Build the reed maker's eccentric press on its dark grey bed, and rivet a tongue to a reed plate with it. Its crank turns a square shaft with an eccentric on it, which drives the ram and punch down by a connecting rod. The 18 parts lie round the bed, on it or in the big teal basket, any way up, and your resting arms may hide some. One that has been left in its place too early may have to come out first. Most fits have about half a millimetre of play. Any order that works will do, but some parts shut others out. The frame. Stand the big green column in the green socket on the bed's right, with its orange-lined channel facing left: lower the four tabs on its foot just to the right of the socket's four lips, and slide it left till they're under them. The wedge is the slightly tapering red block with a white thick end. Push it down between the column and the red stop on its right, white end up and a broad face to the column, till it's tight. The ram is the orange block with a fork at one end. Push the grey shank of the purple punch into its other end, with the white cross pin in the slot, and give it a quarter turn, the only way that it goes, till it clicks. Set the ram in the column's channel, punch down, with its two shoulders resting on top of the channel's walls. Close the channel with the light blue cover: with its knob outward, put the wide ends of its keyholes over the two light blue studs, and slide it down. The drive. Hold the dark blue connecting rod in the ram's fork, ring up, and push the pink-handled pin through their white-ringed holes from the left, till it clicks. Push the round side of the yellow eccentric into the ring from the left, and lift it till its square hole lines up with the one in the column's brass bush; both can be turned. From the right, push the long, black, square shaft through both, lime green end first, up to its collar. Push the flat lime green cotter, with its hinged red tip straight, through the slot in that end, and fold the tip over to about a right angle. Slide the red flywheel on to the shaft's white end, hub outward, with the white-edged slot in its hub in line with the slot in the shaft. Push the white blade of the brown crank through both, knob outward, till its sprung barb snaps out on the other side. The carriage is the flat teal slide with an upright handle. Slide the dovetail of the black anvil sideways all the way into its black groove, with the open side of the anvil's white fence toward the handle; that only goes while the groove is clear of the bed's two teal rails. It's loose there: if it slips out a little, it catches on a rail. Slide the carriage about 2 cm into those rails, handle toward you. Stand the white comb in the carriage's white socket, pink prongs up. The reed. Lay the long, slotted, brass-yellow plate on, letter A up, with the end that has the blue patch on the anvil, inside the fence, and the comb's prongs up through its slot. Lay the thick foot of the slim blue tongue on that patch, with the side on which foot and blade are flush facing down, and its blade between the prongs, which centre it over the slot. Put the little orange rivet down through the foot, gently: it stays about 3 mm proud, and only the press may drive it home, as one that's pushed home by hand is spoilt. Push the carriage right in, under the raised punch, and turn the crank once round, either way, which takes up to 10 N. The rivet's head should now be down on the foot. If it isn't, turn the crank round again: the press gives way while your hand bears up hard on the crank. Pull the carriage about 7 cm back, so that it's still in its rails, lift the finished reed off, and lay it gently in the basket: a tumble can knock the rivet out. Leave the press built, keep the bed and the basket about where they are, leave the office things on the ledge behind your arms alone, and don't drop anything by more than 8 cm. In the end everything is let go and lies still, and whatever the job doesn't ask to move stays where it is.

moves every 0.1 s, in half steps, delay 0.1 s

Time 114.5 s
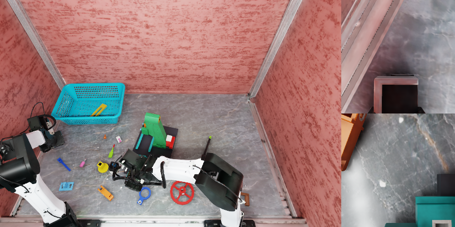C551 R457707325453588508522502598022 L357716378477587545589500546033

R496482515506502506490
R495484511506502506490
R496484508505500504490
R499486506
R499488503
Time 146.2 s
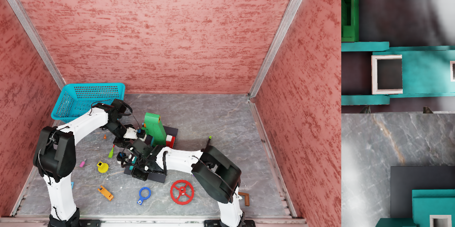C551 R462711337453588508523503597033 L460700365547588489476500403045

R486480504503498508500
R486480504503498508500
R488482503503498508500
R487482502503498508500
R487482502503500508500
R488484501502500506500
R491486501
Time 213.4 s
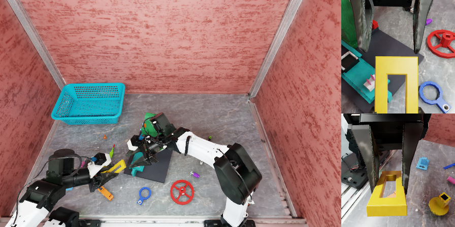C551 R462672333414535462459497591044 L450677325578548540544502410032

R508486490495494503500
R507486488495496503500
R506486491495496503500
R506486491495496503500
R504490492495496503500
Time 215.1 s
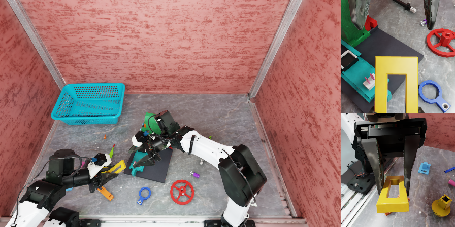C551 R467667333411528463463506593058 L450677325578548539544502410032

R546468515452524503500 L515484516515506497500
R544470516450524504500 L531468532531512496500
R546474515449524503500 L545452547547518495500
R545472518451524501500 L554442556555520492500
R544468519452524503500 L556434559561520491500
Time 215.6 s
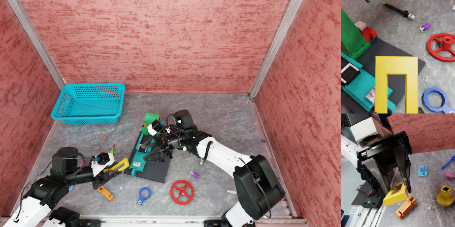C551 R478660337405517473479532592058 L455674329582543538537513408032

R545470521452524503500 L556428559564520489500
R545472521451524501500 L555424557567520489500
R543472522451526501500 L556420556569520488500
R544472523451526501500 L557414553569522485500
R544474523451526501500 L559404552571522484500
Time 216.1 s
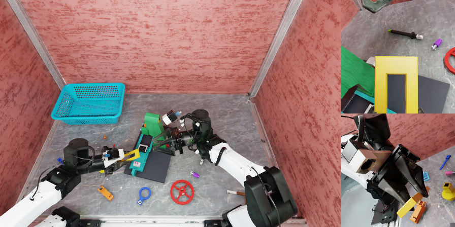C551 R487653340402509485492557582058 L465670339588531537525537411032

R544476526449528503500 L559396550573524483500
R544478526449528503500 L561388546574526482500
R544480526449528503500 L562388543574526482500
R543478532449530503500 L561394541573526483500
R544480533449530503500 L560398540571526484500
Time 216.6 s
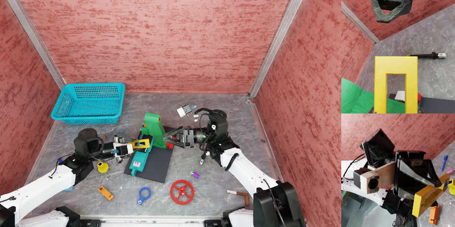C551 R497645344400504498502578563058 L475661348593515533516564425032

R542482535448532501500 L557402539571526484500
R543484539445534500500 L556404537569526485500
R544480541445534500500 L556408535569526485500
R543474543448534501500 L556412535568526486500
R544470545449534503500 L555418533565526486500
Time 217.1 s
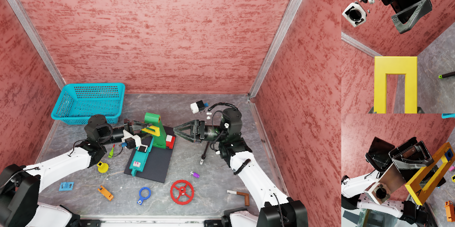C551 R507639348401505513510593536058 L486650358598500521510585449032

R543472543449534503500 L554424531563526487500
R543474543451534501500 L550430529560524489500
R530486535464526500500 L537444516547518491500
R524492529470522498500 L532450512541516492500
R520498527476520499500 L529458512534514494500
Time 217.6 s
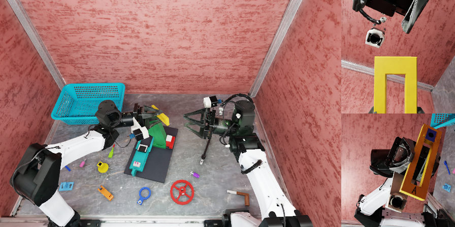C551 R514633352404509525512599511058 L494641365599492506510597476032

R520494527480520499500 L531460518532512493500
R518492527484518498500 L527468518526510495500
R513494523492514498500 L518478510518508495500
R509498521496512498500 L517480508515506497500
R506502520499510498500 L517482508514506496500
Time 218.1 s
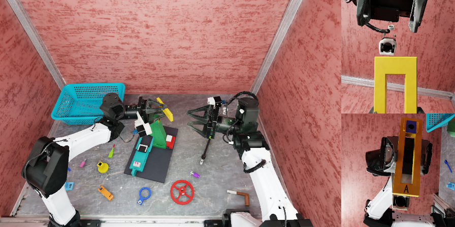C551 R516631353405511529512599500058 L498637367599489499510599490032

R504502521501510497500 L519480511514506496500
R504500521502510496500 L519482514512506497500
R504500521503510498500 L519484514512506497500
R504500517503508498500 L517482511511504498500
R502500513 L513486508508502497500
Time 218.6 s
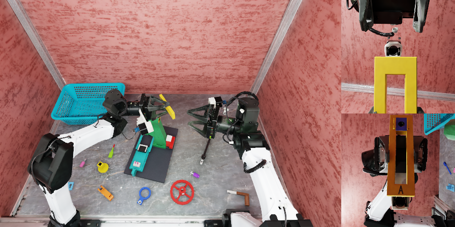C551 R517631355406512532512599498058 L500635369599488494512599497032

R502500511 L509490506
R500500507 L508494504
R499500506 L509496506
L509496506
L506496506
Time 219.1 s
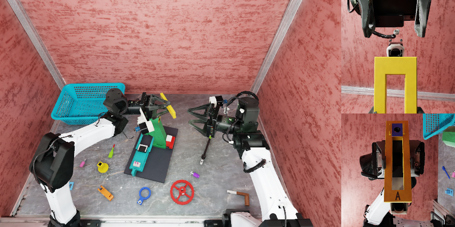C551 R517632356407512534513599499058 L501634369599488493512599500032

L502496503
L499496503
L499496503
L499496503
hold
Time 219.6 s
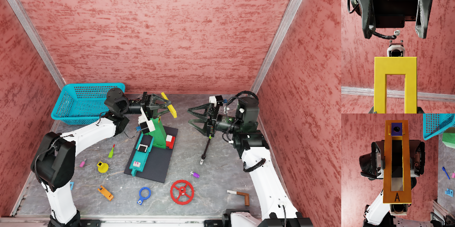C551 R517631356407512534513599500058 L502634370599488493512599500032

hold
hold
hold
R479500504
R461502509
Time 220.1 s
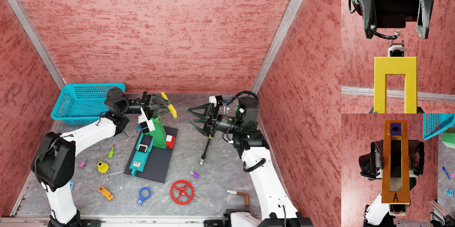C551 R517631356407512534513599500058 L502634370599488493512599499032

R458502513
R465500516
R474500519
R473498518
R476498514
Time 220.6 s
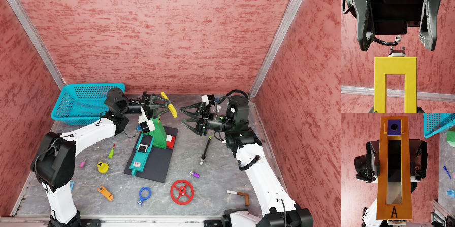C551 R509633358406513532513599499058 L502633370599487494513599499032

R480498513
R483498511
R483498511
R482496509
R486496507500502500500
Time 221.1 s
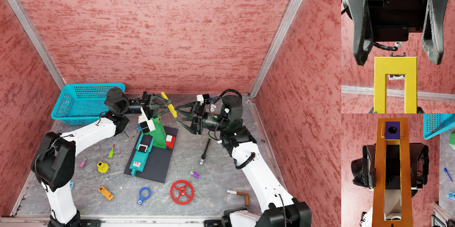C551 R505633359406513533514599499058 L502633370599487494513599499032

R488496508
R493496504500502500495
R495498503500502500495
R497498502500502500493
R497498502501500502493
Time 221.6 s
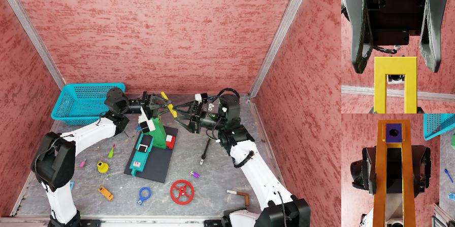C551 R504633360407513533514599499052 L502633370599487494513599499032

R496500501500500500493
R496500501500500500493
R497500499500500500493
R498500501500502500494
hold
